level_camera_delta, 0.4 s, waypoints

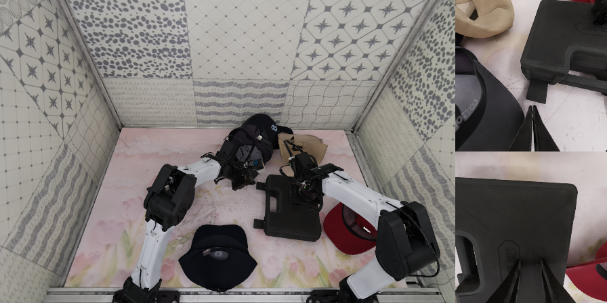R 282 803 420, 10 97 22, 99 -7 -11, 32. L 109 845 522, 72 69 7, 9 1 -100, 3. Camera 884, 1 78 63, 100 -1 0

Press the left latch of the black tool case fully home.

R493520479488498503501 L492528492497500503499
